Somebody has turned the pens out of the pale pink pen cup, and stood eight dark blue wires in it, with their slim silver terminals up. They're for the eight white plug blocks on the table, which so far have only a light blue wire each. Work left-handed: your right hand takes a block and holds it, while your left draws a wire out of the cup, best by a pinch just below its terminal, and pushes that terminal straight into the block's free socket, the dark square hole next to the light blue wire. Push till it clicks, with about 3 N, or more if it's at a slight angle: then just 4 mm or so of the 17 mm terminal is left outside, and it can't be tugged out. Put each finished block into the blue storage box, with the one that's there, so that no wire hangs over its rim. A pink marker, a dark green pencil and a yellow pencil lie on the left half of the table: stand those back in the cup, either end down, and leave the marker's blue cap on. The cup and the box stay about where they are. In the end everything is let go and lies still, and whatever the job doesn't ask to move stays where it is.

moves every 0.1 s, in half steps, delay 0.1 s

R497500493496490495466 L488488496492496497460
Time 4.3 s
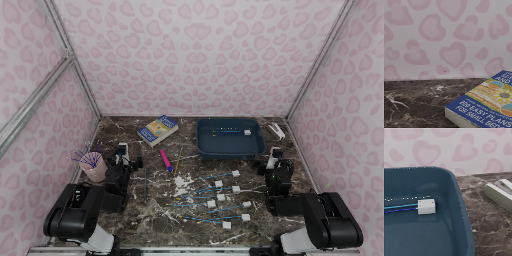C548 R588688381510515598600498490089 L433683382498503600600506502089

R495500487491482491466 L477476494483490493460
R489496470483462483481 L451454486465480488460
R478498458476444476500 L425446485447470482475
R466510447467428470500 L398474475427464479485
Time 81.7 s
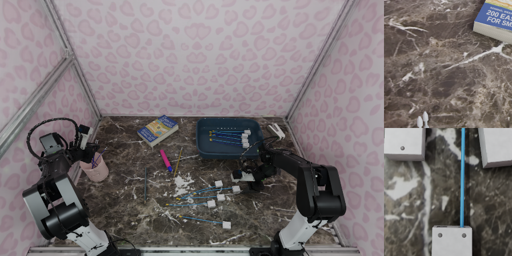C548 R557716353450587493484499599055 L397685386530557577593498464018

R491528503 L489500505503490507500
R495514504 L493502500501492506500
R497508505 L497502498499494504500
R495506504 L497504498500496503500
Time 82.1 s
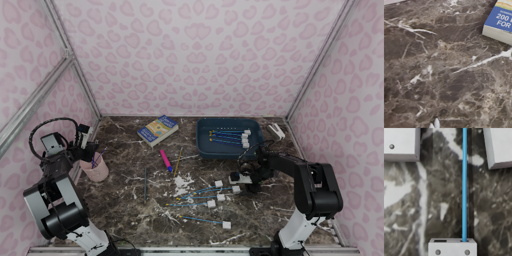C548 R556719354450587493485499599055 L396685387527556578595500467018

R496504502 L498504496
R496504499 L498502496
R496504499
R497504498 L497494500
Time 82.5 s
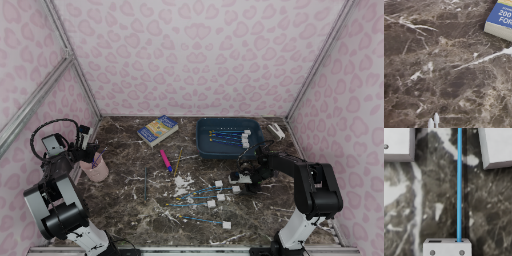C548 R556720354450587494485498599055 L396686387526557578595500469018

R498504499 L499494502
hold
hold
hold
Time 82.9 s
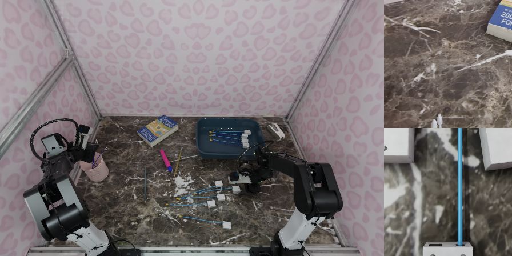C548 R556720354450587494486499599055 L395686387525556579595501469018

hold
L503500500
L504500498
L504500498
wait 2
L503504500
L503504500
hold
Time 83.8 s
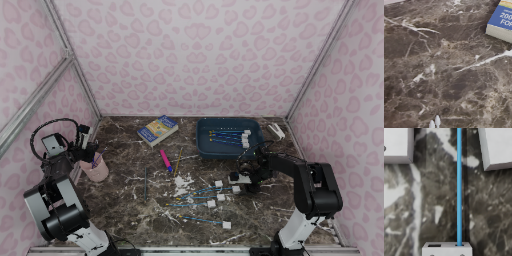C548 R556720354450587494486499599055 L396685387525556579595501469018

hold
hold
hold
L497498500
L497500500
hold
hold
hold
hold
L496500499
L496500499
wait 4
L499504502498500499500
L499510502
L498520503495500497500
L498528503493500495500
L498534503492500494500
L498532503492500494500
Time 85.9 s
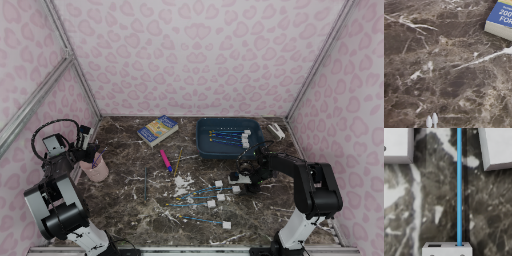C548 R556720354450587494486499599055 L396687387526557578595500469018

L499522502495500497500
L499514502
L499510502
L499510502
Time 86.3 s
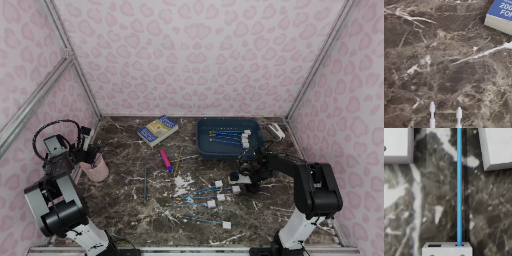C548 R556720354450587494486499599055 L396690387527558577595498469018

L499510502
L499510502
L499508502
L499506502
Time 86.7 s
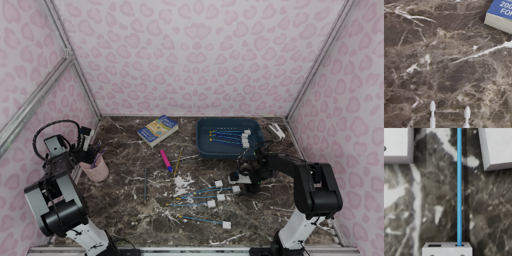C548 R556720354450587494486499599055 L396691387527559576595497469018

hold
hold
hold
hold
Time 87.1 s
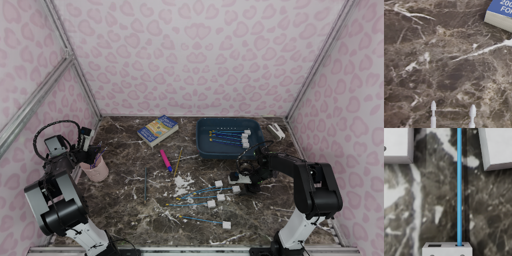C548 R556720354450587494486499599055 L396691387527559576595497469018

R501500498497500500460 L499498502500500500481
R501500498497500500460 L500498500500500500481
R500500500498500499475 L500498500500500500494
R502500501500500500489
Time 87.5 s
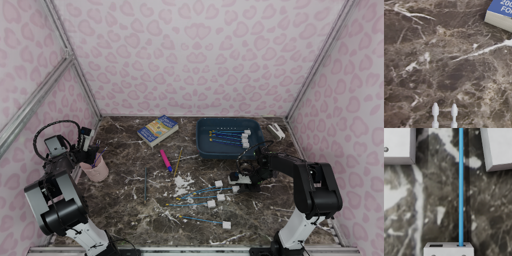C548 R556720354450586494486499599024 L396691387527559576595497469001

R502498501500500500489
R502500501500500500489
R502486501 L502486504
R500472503 L503472507
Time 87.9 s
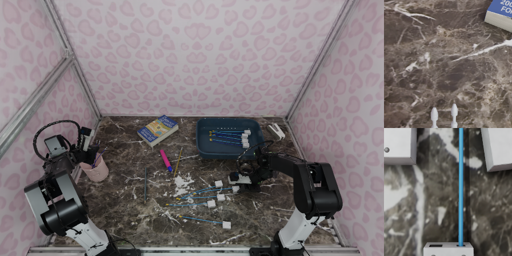C548 R556720353450586493486500599024 L396691387527559576595497469001

R494444505498502499490 L512442528
R485420511497504500490 L520418545
R464410514492514501490 L527394553497500500499
R446412511482522502490 L528390551496500499499
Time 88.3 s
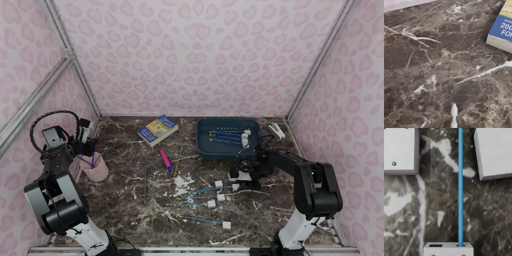C548 R554714355450586491486502599024 L396679393527557578594501467001

R421428508468532504490 L530402523493504503499
R407438511459540506490 L535416502494510505499
R398448514452546506490 L563452476497524515499
R395454517448550505490 L590476462504536525499
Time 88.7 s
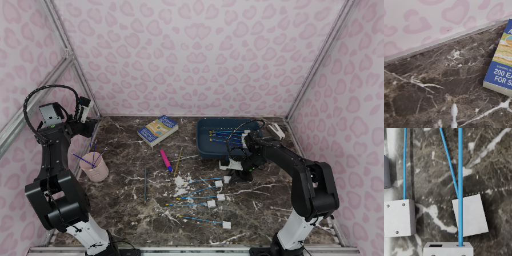C548 R542703357448584486497514599024 L401659400528554579593507463001

R396452520447552507490 L624506448513550538499
R395450522447552507490 L646514438523560548499
R392450522447552507490 L654518437533566554499
R391450524447552507490 L649520443539566556499
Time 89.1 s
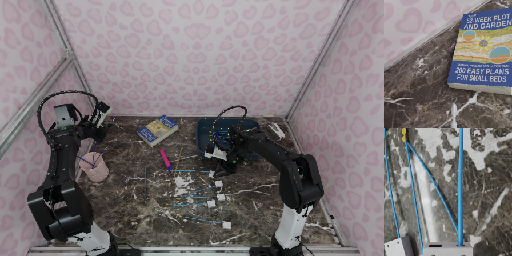C548 R525697361443579478517538591024 L420660393538556573578523442001

R394450523449550506490 L645530450543566557499
R398450524452550506490 L640540453545566558499
R419458522462540505490 L636556456545564558499
R439466518471532507490 L633564456545562558499
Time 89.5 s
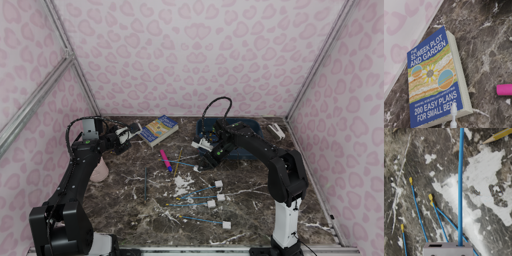C548 R510692363436572472535559573024 L447667384551555566542550425001

R463476518484522506490 L630570457546562556499
R479484517494514505490 L628570460547560555499
R484486516501508506490 L618566470545552551499
R486486517505504506490 L610562479541544543499
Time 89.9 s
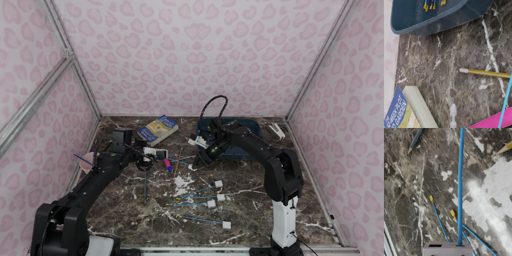C548 R506690363434569470543567561024 L471679375559559555498569428001

R486486517507502507490 L587554497532526532499
R486486517510500507490 L570552508521514522499
R487490515510500507490 L541532511515502513499
R490494510507500505490 L521516508510498507499
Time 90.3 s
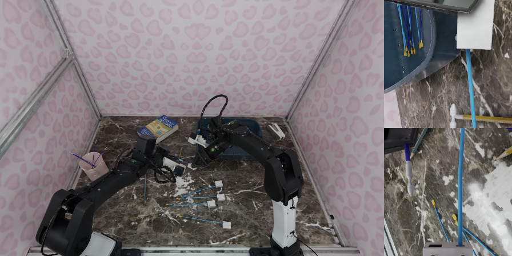C548 R505689364433568472543567561024 L487687372561561551474576441001

R497496505 L504506505508496503499
L497508500503496502499
L497510498
L496512495
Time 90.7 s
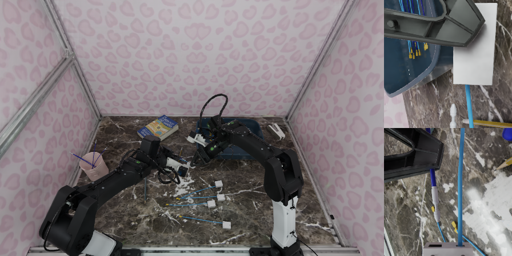C548 R504689365432568473542566562024 L489687373560559554473578443001

L496512495
L497512493
L497510493
L498506496
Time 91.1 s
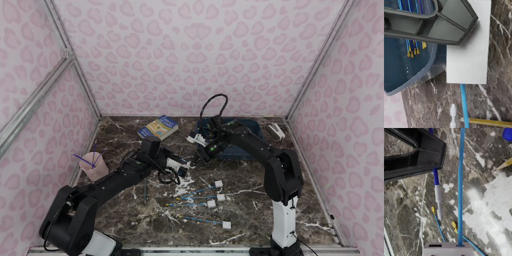C548 R504689365432568473542566562024 L489689373559560554473578443001

hold
hold
hold
hold
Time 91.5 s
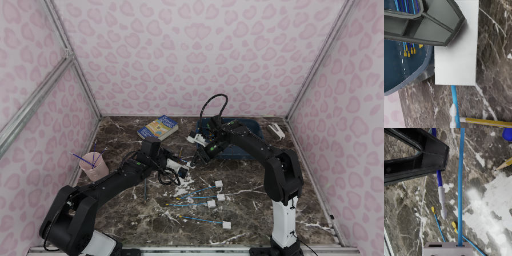C548 R504689365432568473542566562024 L489689373559560554473577443001

hold
L505496496496510492499
L511494495491522484499
L516494491493522485499
L517496493495516489499
L519492494497512493499
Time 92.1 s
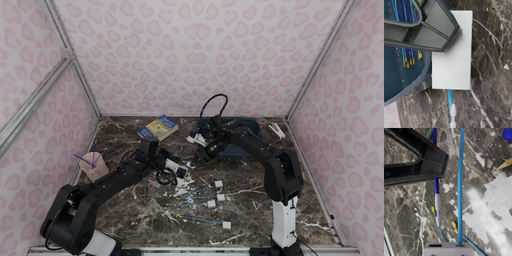C548 R504689365432568473542566562024 L490689372565559548473577442001

L517492497498508496499
L512492501500506497499
L509492501
L509492501
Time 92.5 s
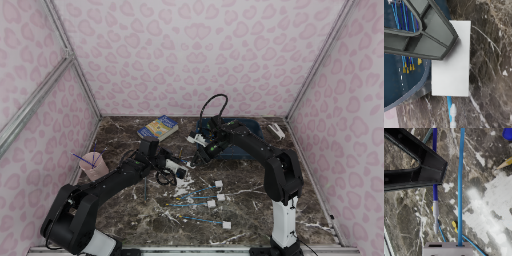C548 R504689365432568473542566562024 L490689371566558548473577442001

L509492501
L509494501
L506498502
hold
L501504498
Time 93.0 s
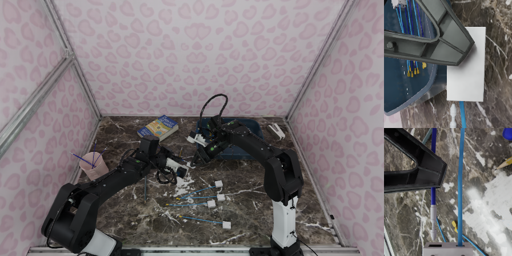C548 R504689365432568473542566562024 L491688372567558547473578443001

hold
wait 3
L501500498
L502500497
L505500496
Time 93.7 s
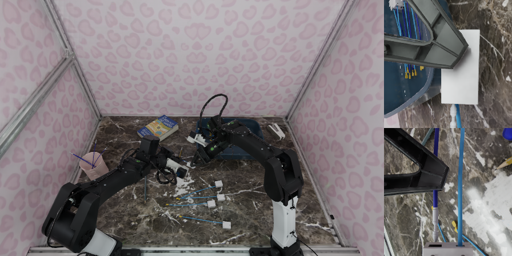C548 R504689365432568473542566562024 L492688371567558546472577443001

L505500496
L505500496
L505500496
R495498504503500502490 L510498492500500497499
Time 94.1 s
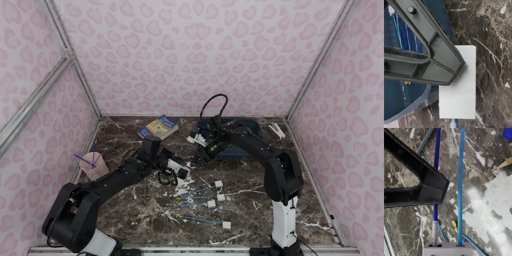C548 R504689365432568473542566562024 L493688370568558545471577443001

R490494510507498505490 L512496489498502496499
R478488521515498510490 L523494477497508493499
R468480532521498515490 L537490465495514489499
R470482533520498514490 L533492467494514491499
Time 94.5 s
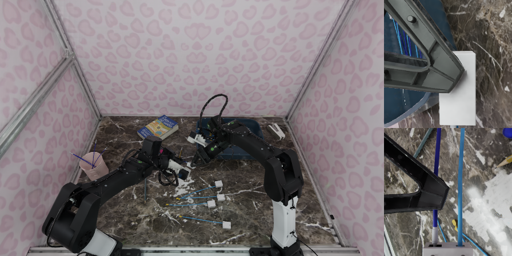C548 R504689365432568473542566562024 L495688370569558544471577444001

R472482529520498514490 L525494471494512491499
R484490516510500507490 L509496487496502495499
R499498502502500501490 L494500501498494499499
R499500502 L487502508499490502499
R500500500500500500490 L481504513500488503499
L480502515500488503499
L478502514500488503499
L482502512500488503499
L482504512500488503499
L483504510500488503499
L482504512500488503499
L482502512500488503499
L483504510500488503499
L486502510500490503499
L487502508502492501499
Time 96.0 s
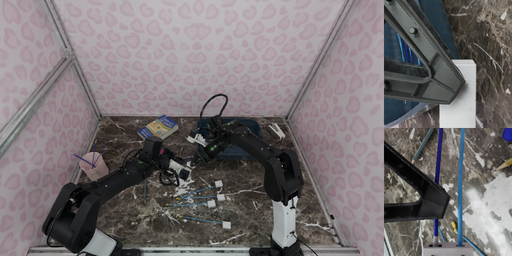C548 R504689365431568474541566563024 L495688370568558545472577443001

L489502505
L489504505
R501500496 L491504503
R502500497 L491504503
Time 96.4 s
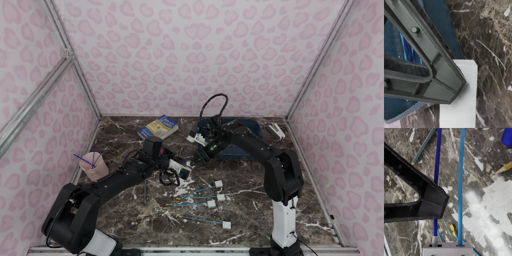C548 R503688366431568474541566563024 L494688370567557546473578443001

R502500497 L491504503
R501500496 L492504501
R502500497 L493504503
R502502497 L493504503
R502502497 L493504503
R502502497 L493504503
R502502497 L493504503498498503514
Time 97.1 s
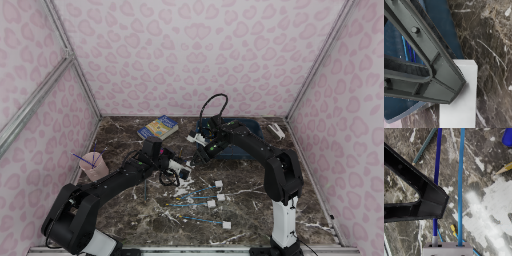C548 R503688366431568474541566563024 L494688370568557547473578444001

R502502497 L493504503498498503507
R502502497 L496504502
R498500506 L522496486498510496500
R495498511506500502490 L531492483500514493500
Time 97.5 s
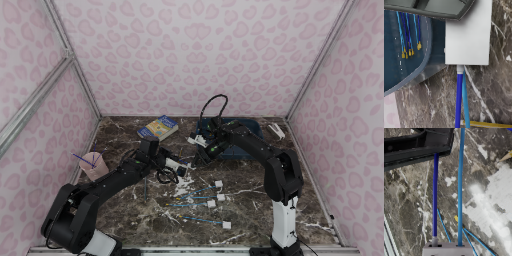C548 R504689364433568471542568561024 L488690373561560552474577441005

R495498511506500502490 L531490483500514493500
R495498511506500502490 L526490487500512493500
R495498511506500502490 L509484487502508494500
R496498509 L493478485501506496500
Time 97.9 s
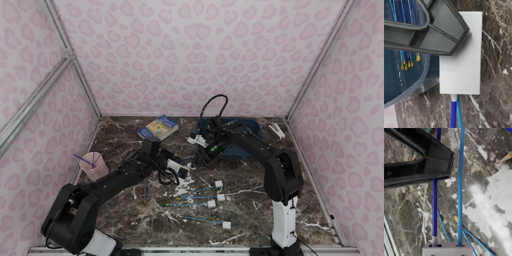C548 R504689364432568472542567561024 L491690371564560549473576441005

R518498520512496501490 L458468483499494492517
R542496531520492499490 L427460479494486488517
R590494556536484494490 L384462488486466478509
R635496575548478490490 L364472493477454470500
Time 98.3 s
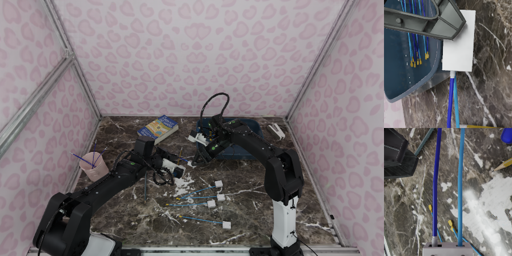C548 R506687367432569475539563567024 L485684370565556551479578441021

R663498584558472487490 L350486498467442460500
R671506580560466483490 L345490502463438452500
R668510573560460481490 L343490505461434448500
R662514572560458481490 L342490507460432445500
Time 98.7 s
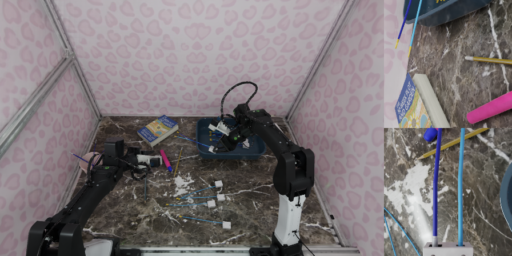C548 R531683384435576495535536587024 L459679372556551565514572432022

R661520573558456480490 L343494505461432444500
R661526573555458480490 L345492506462432442500
R648538567546458479490 L343486512467432443500
R634550559538460477490 L339488517467432443500
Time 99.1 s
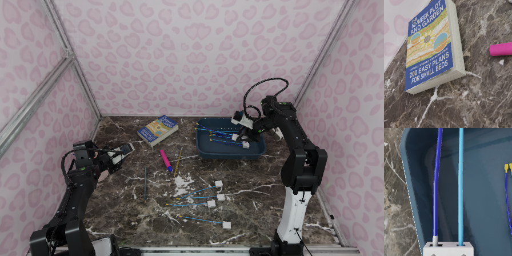C548 R558680399442580514522499598024 L431678374541551576557551435022

R599586540514466473490 L345500516468434444500
R574618523495474469490 L349510514468434444500
R539654500471482465490 L374524512473444452500
R522674486456490462490 L394532516477452460500
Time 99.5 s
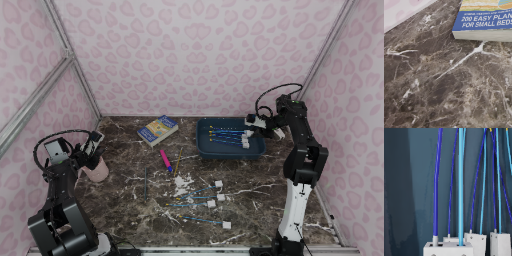C548 R575689409450585519508483598024 L405678377526554580586524456022

R509668480454496465490 L429536519483464471500
R503654475457500467490 L448538522487474481500
R504610473467502477490 L466526520494482491500
R509572480477504484490 L474514521498488499500
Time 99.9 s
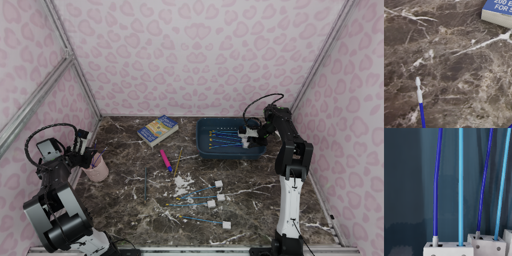C548 R576711409463593503501498600024 L395685380523559578595505468022

R510544482484506491490 L477500516500490503500
R505536482485506494490 L482498512502492504500
R504536481485504497490 L482498509500494503500
R502536480484504499490 L483500507500494503500
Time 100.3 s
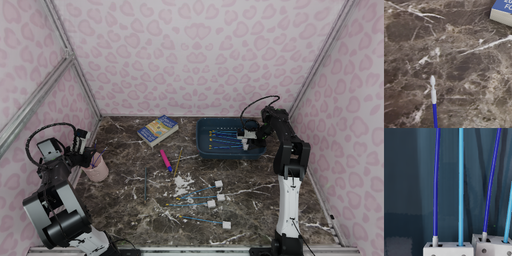C548 R577714410467595502502499600024 L394686381521558578596504471022

R502534477484504499514 L484502506500494503500
R502534477482504497509 L485500504
R500534478484504499506 L488500504
R501526481487502498500 L491500503
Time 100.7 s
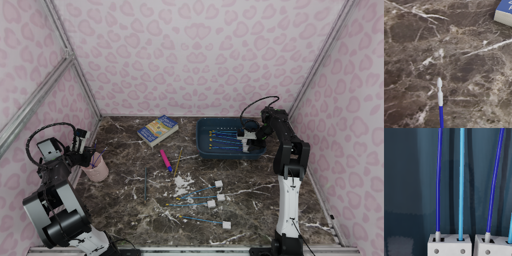C548 R577716409468595500503501600034 L393686381520558579596504473022

R499514484491502499500 L496500502
R499514484491500499500
R499512484491500499500
R500484486497500500500
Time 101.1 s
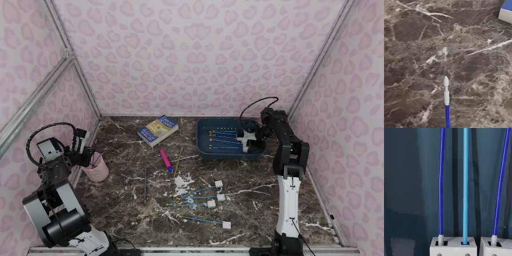C548 R577717409468595499504502600033 L392686382519558579596505474022

R499456487503500500500
R494402477513500502500
R492350470525500503500
R481332440531502505522
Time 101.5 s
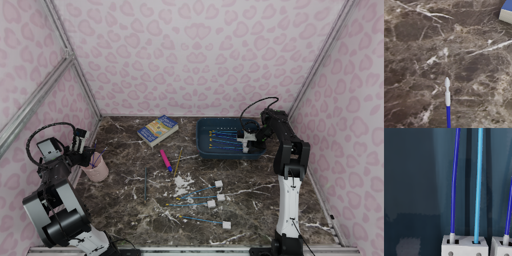C548 R577715405468595497504505600033 L392686382519558579596505474022

R469332422534504507522
R449386377524506512513
R434436357515508518500
R426470344508510520500
